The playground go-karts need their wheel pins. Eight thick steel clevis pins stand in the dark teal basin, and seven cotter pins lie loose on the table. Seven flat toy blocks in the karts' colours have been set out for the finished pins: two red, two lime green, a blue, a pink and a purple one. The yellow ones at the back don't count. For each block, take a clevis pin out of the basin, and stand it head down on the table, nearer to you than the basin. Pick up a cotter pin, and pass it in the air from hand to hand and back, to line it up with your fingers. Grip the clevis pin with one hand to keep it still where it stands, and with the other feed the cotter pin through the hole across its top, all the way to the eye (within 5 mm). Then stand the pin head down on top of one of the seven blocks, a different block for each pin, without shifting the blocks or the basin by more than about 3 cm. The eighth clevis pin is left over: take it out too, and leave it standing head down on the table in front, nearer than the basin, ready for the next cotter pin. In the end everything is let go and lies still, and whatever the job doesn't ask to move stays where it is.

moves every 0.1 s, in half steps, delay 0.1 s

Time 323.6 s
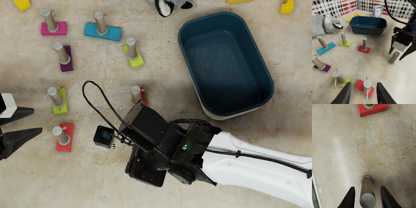C568 R490701301456589514529500596037 L446675314582542540544500410037

R511478493496498494500
R515458491496498494500
R511434493
R519406492500498502500
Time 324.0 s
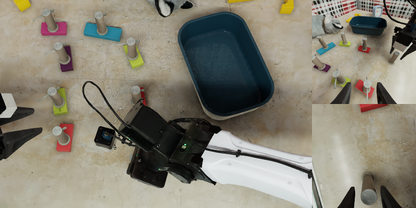C568 R492700300459590512529500596037 L446675314582542540544500410037

R529390492502498506500
R535404491502498506500
R533428491502498504500
R524460496
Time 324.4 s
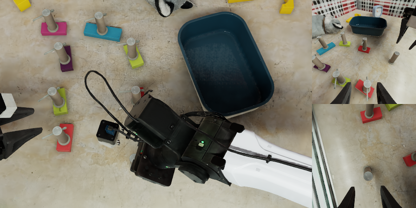C568 R494686299455588514529499596037 L446675314582542540544500410037

R516478499
R510482501
R506480501
R502478504
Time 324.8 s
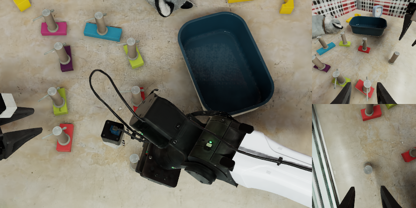C568 R496685298457589513529499596037 L446675314582542540544500410037

R500478502
R498482500
R500490498
hold
